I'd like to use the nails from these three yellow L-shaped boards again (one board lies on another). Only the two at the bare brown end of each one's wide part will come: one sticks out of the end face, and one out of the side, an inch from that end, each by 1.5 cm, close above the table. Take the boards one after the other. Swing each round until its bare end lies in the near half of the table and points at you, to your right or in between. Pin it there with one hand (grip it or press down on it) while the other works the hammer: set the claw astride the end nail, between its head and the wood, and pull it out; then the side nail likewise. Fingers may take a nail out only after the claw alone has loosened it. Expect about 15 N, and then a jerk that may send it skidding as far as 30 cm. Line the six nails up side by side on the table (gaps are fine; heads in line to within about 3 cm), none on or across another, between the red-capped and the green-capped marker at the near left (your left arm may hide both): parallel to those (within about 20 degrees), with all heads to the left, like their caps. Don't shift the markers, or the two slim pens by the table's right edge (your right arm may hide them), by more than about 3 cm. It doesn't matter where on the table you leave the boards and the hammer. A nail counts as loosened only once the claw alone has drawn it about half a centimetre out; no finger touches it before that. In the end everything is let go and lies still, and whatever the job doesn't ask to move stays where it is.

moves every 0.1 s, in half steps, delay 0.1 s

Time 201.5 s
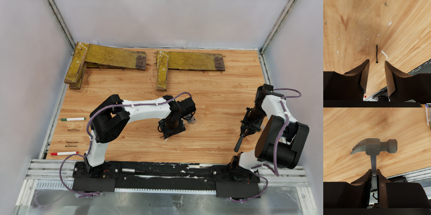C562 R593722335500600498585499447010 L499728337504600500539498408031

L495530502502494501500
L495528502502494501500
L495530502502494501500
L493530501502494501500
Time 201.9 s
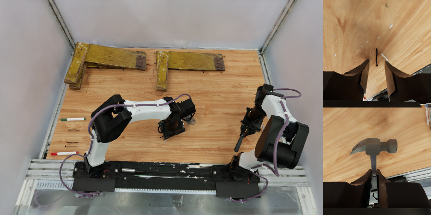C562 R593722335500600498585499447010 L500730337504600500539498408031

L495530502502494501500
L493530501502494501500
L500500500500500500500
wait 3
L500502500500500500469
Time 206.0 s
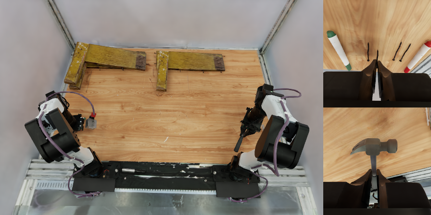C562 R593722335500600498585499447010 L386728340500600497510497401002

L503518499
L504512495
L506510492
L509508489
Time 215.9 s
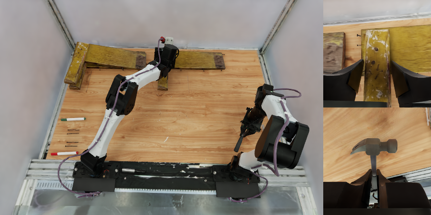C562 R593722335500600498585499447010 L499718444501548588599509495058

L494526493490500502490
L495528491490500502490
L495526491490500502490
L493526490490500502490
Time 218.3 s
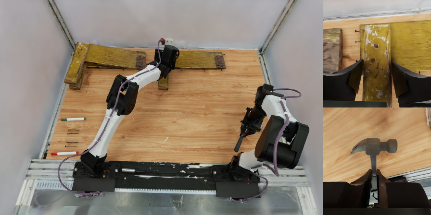C562 R593722335500600498585499447010 L499721443501551586600508495058

L498492499
L497492501
L499492502
L498492504
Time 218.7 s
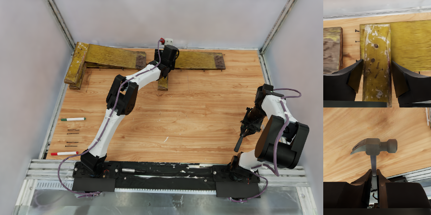C562 R593722335500600498585499447010 L499721443500552585600508495058

L498492504
L498492504
L498494504
L499494502
L499494502
L499494502
L498494504
L498494504
L499494502
L499494502
L499494502
L498494504
L499494502
L499494502
L499494502
L499494502
L498494504
L498494504
L499488502
L499482502
L499468502501500503490
L499454502498498504490
L499450502
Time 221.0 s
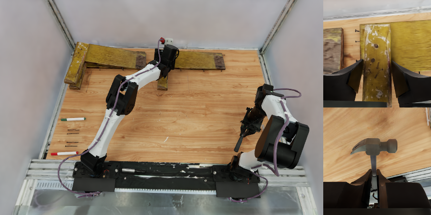C562 R593722335500600498585499447010 L499719443500553585599510494058

L499452502
L502468501500494496490
L504476502501494492490
L503478503501494492490
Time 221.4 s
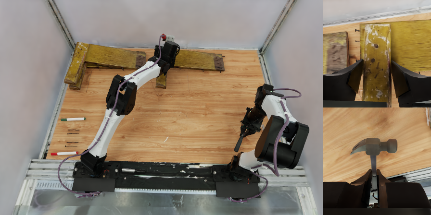C562 R593722335500600498585499447010 L498715443499554584599514492058

L505482504502494490490
L505482504502494490490
L505482504504494491490
L505484504504494491490
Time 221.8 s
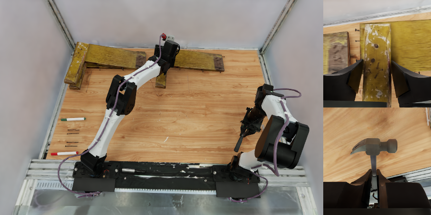C562 R593722335500600498585499447010 L498715442499555584599515492058

L507486505505494489490
L507486505505494489490
L506486507505494489490
L508486508507494490490
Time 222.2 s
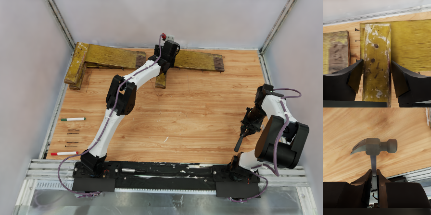C562 R593722335500600498585499447010 L498715442499556583599514492058

L508484508506496492490
L509484510508496492490
L507484510508496492490
L509484510508496492490
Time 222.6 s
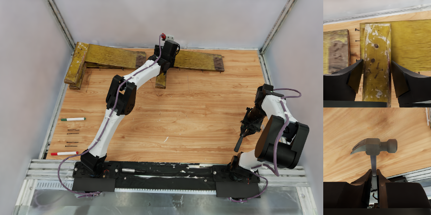C562 R593722335500600498585499447010 L498715442498556583599514493058

L509486510508496492490
L509486510508496492490
L508488512508498492490
L508488512506498492490
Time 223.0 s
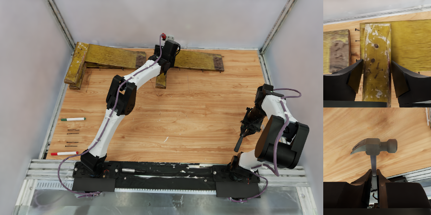C562 R593722335500600498585499447010 L498715441497556583599515494058

L508490512506500492490
L509490510506500492490
L510492511506502492490
L511492509506502492490
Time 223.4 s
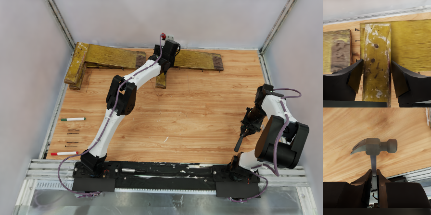C562 R593722335500600498585499447010 L497714442496555583599515495058

L511492509506502492490
L514488513508502488490
L517484512508502486490
L522476514511502481490
L527468514511504474490
L532460516514504469490
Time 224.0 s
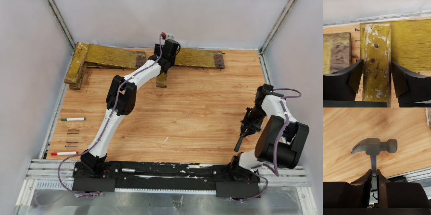C562 R593722335500600498585499447010 L498713443498552585599512495058

L537454516516504463490
L541446516517504462490
L541442516518504460490
L538442499516506463490
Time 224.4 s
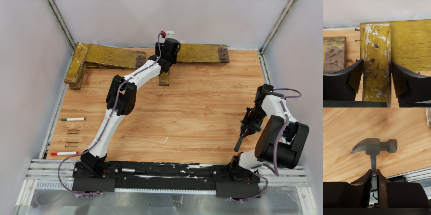C562 R593722335500600498585499447010 L502710445503548588600502495058

L535444485515506465490
L528452447511506470490
L518440416511508476490
L516412385513510475490
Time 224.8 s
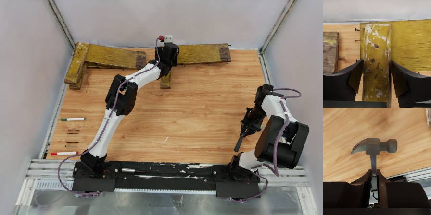C562 R593722335500600498585499447010 L501720440504551586600499496058

L526380373521510472490
L519380368523510469490
L508388372523508469490
L482406378522506470490
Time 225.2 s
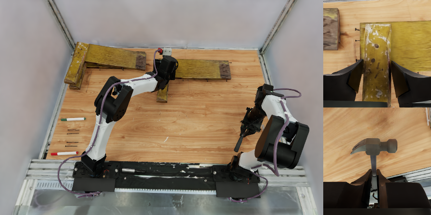C562 R593722335500600498585499447010 L501716418511551585599497489058

L460424384518504473490
L438440389517502477490
L427448393515502480490
L419452403515504480490
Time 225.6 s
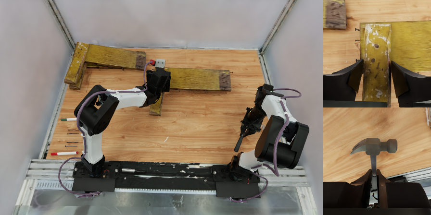C562 R593722335500600498585499447010 L491713398515549586599495486058

L413454409514506482490
L403454422516510483490
L399460431515514485490
R497500501 L386468445516514489490
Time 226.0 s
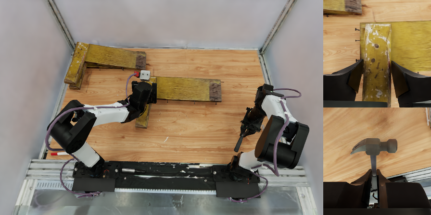C562 R593722335500600498585499447010 L474710384518546587598492484058

R496500505500496500491 L384476451513516495490
R478500519500482500491 L387488454512520499490
R463500534500470500491 L391500454508524501490
R439502558500448500491 L399514455502528505490
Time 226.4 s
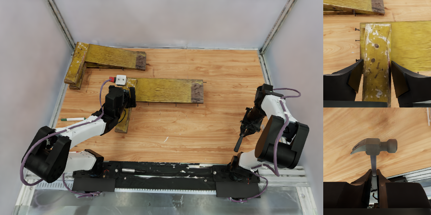C562 R590722336500600498588499452010 L450706379515540591599493487058

R426500579500434500491 L407530452497532507490
R418500591502426501491 L427546452490536509490
R417500594504422500491 L444560449486538507490
R417502592504422500491 L480576445479540504490
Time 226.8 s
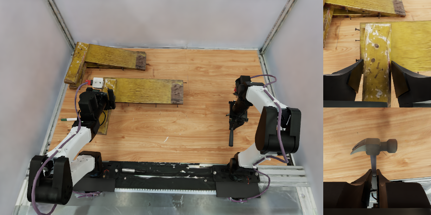C562 R578722348500600497599499486010 L427706376511538592599499489058

R416502592504420500491 L507584444476538500490
R416502592504420502491 L534592443473536497490
R415502589502418501491 L545600443469534495490
R414502585502416501491 L542606444468526494490
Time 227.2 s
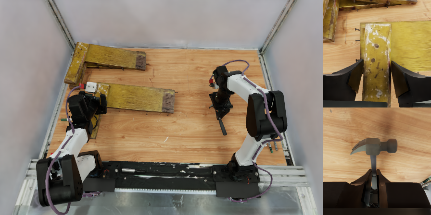C562 R564723363500600499597500525010 L422711372514543589598504483058

R414502580500416500491 L538608445465522495490
R417502573499416497491 L534596447468518493490
R423500569497420497491 L529578454475516493490
R442500551495434496491 L529560460480514491490
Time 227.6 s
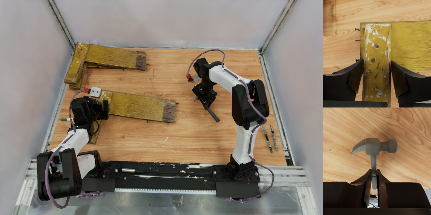C562 R549723377499600501580500561010 L423720369515552584598504480058

R459500534495448496491 L529550465483514490490
R482500512495466498491 L530546467484514491490
R495498502495480498491 L530546467484514491490
R498498499495488498491 L530546467485514489490
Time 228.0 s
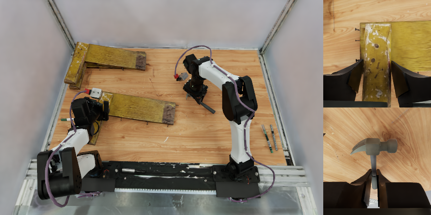C562 R544724381499600501567500574010 L423721369515552584598504480058

R497500501497492497491 L530546467485514489490
R497500503499494497491 L530544467485514489490
R496502500 L530544467481514489490
R496502500 L528542466481512489490
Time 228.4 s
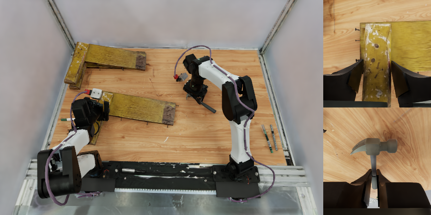C562 R544723381500600499565501576010 L423721369516550585598505479058

R496502500 L524542465479510488490
L522542466479506488490
L517542466478504490490
L515542467478502490490
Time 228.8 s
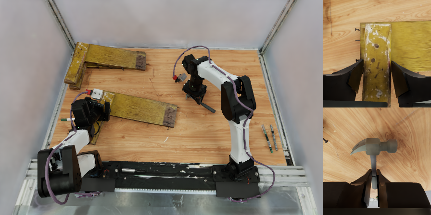C562 R544724381500600499564501577010 L424721369520549585597504475058

L512542468477500492490
L510540467479500493490
L507540468478500495490
L507540468478500495490
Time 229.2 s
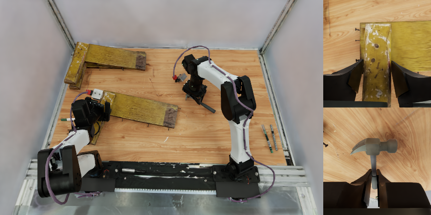C562 R543724381500600499563501577010 L425721369521549585597504474058

R496502498 L505544465476498496490
R493504497 L502550461472498499490
R483512488500504500491 L496562450463496505490
R473520482500508500491 L488572442455494513490
R469528475500510500491 L482584433445492520490
R467536470498512499491 L473594422438488525490
R477536472498512499491 L470598419439486523490
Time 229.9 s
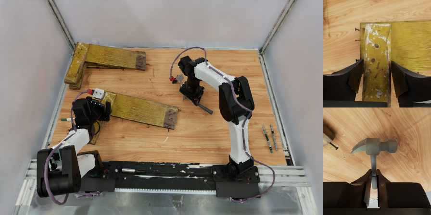C562 R539725378500600499564501577010 L426721369520552583596505473058

R485532480500512500491 L465596417441486524490
R494526489500510500491 L465594417444486523490
R499520493500510500491 L464594418446488524490
R500516496500508500491 L463594416448488523490
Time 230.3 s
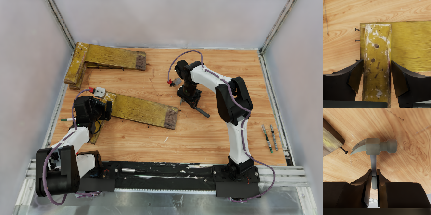C562 R537727376500600498566501575010 L426721369520555581596505473058

R500516496 L465594417448488523490
R501516494 L463594416448488523490
R501516494 L463594416448488523490
R502516495 L465594417448488523490
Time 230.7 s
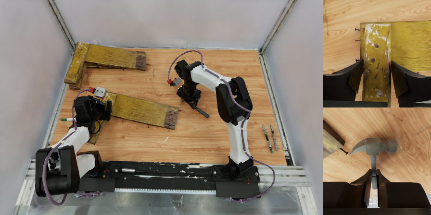C562 R537728376500600499567501574010 L426721369520555581596505473058

R502510496 L465594417448488523490
R500504500 L463594416448488523490
L465594417448488523490
L465594417448488523490
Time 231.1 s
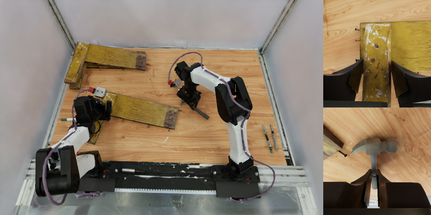C562 R537729376500600498568501573010 L426721369520555581596505473058

L462594418448488523490
L465594417448488523490
R500502491 L465594417448488523490
R496506485 L463594416448488523490
R494508480 L465594417448488523490
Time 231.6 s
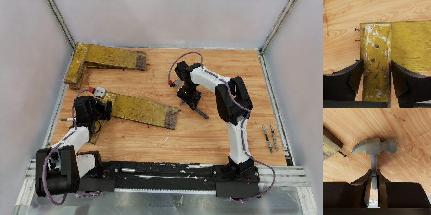C562 R537730375501600497568501573010 L426721369520555581596505473058

R490504483 L465594417448488523490
R491500481 L463594416448488523490
R492498474 L465594417448488523490
R491494470 L465594417448488523490
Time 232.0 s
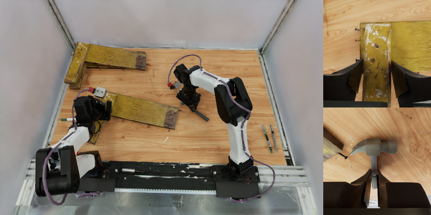C562 R537731374502600500568499573010 L426721369520555581596505473058

R490492467 L465594417448488523490
R492488468 L465594417448488523490
R492486468 L465594417448488523490
R492484468 L465594417448488523490
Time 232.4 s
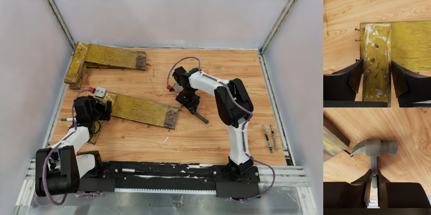C562 R536731370503600499568499574010 L426721369520555581596505473058

R492484468 L465594417448488523490
R491484470 L465594417448488523490
R491484472 L465594417448488523490
R489484475 L465594417448488523490
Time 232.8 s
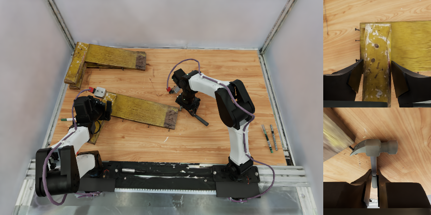C562 R536731367503600500568498573010 L426721369520555581596505473058

R488482473 L465594417448488523490
R488482468 L465594417448488523490
R488482468498498505491 L465594417448488523490
R489482471496498505491 L465594417448488523490
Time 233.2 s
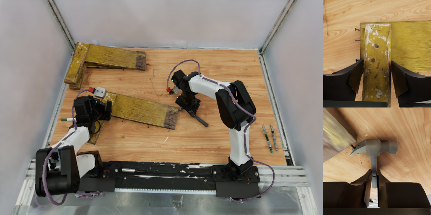C562 R536731367504600502569496572010 L426721369520555581596505473058

R490482474495498507491 L465594417448488523490
R490482474493496506491 L465594417448488523490
R489480475493496506491 L465594417448488523490
R500500500500500500491 L465594417448488523490
L465594417448488523490
L465594417448488523490
L465594417448488523490
L465594417448488523490
L465594417448488523490
L465594417448488523490
L465594417448488523490
L465594417448488523490
L464592418448488523490
L465594417448488523490
L465594417448488523490
R498500499497494501491 L465594417448488523490
R499500497496488505491 L465594417448488523490
R498500499494476504491 L465594417448488523490
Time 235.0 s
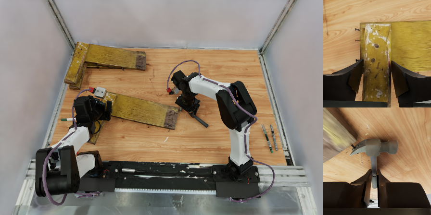C562 R536731366504600502569496572010 L426721369520555581596505473058

R498498499493464506491 L465594417448488523490
R498498504493454506491 L465594417448488523490
R499498508493448506491 L462594418448488523490
R499498513491446505491 L462594418448486523490
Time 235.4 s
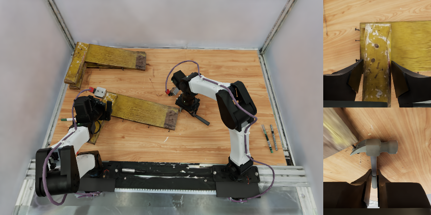C562 R536731368504600503557496582010 L426721369521555581596505472058

R498498514491444505491 L462594418448486523490
R497500516491446505491 L460594417448484523490
R496500518491448505491 L460594419448484523490
R495500517491454505491 L458594418448482523490
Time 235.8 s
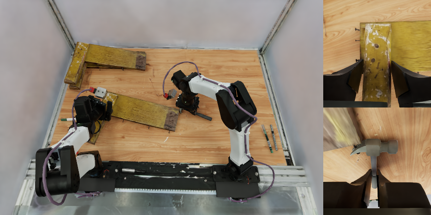C562 R537731370504600503538496593010 L427721369522555581596505471058

R495500517491456505491 L458594418448482523490
R492500518491460505491 L458594418448482523490
R492500518491458505491 L458594418448482523490
R491500520491458505491 L458594418448482523490
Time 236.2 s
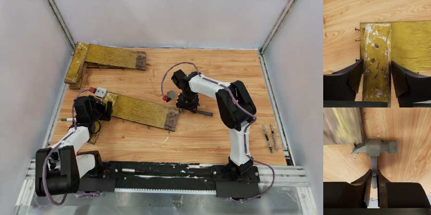C562 R537731372504600502523497597010 L427721369522555581595505471058

R492500523493456506491 L458592418448482523490
R492500523493456506491 L458594418448482523490
R491502525493460506491 L458594418448482523490
R492502523491464505491 L458594418448482523490
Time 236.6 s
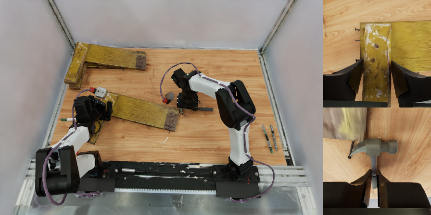C562 R537730375503600503505497600010 L427721369522555581595505471058

R495504522491468505491 L458594418448482523490
R501504513491486505491 L458594418448482523490
R507504505493502506491 L458594418448482523490
R514504493493524506491 L458594418448482523490
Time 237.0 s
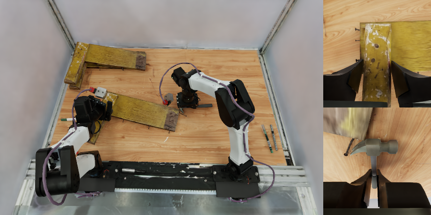C562 R536730377502600502494498600010 L427721369522555581595505471058

R520502485494540504491 L458594418448482523490
R523502477494552504491 L458594418448482523490
R526500472496560505491 L458594418448482523490
R527496473498564504491 L457592420450482524490
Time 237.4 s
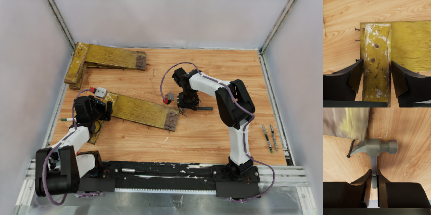C562 R538731374501600499510501599010 L427721369522555581596505471058

R529494474499566502491 L458594418448482523490
R527494488502560501491 L458594418448482523490
R525494502504554502491 L458594418448482523490
R524494530504538502491 L458594418448482523490
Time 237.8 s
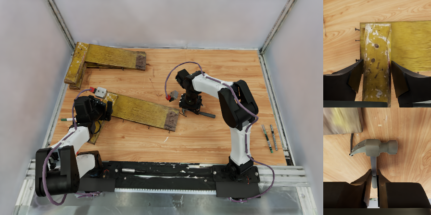C562 R540731369501600497534502594010 L427721369522555581596505471058

R527494552504528502491 L458594418448482523490
R523492561504518502491 L458594418450482524490
R516496562504512502491 L458594418450484524490
R512502542502508501491 L458594418448484523490
